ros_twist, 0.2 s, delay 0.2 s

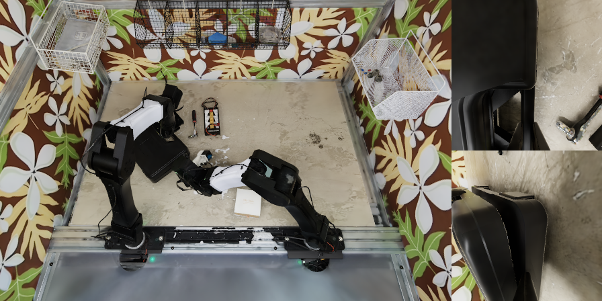R 269 179 37, 61 55 -57, -42 -39 -82, 0. L 406 218 66, 24 11 -96, 66 -74 8, 12. Camera -170 -22 928, 49 2 -87, 1 -100 -2

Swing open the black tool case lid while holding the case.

right_twist: {linear: {x: 0.008, y: 0.008, z: 0.000}, angular: {x: 0.00, y: 0.00, z: 0.00}}
right_gripper: {position: 0.000}
left_twist: {linear: {x: -0.010, y: 0.017, z: 0.070}, angular: {x: -0.29, y: -0.31, z: 0.03}}
left_gripper: {position: 0.000}
